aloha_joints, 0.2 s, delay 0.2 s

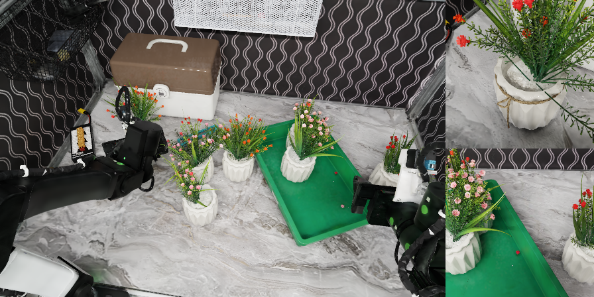R joints 6 33 36 -29 4 2, 258 -296 232, 91 0 -42, 1 -100 0, 100. L joints -21 84 38 9 -43 -28, 381 281 131, 79 43 -43, 48 -88 1, 99. Camera -75 -21 720, 61 9 -79, 14 -99 0
[-0.370, 1.467, 0.665, 0.165, -0.745, -0.486, 0.99, 0.096, 0.568, 0.635, -0.502, 0.078, 0.033, 1.00]

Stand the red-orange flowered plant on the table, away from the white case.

[-0.372, 1.476, 0.658, 0.144, -0.751, -0.491, 1.00, 0.096, 0.568, 0.635, -0.502, 0.078, 0.033, 1.00]
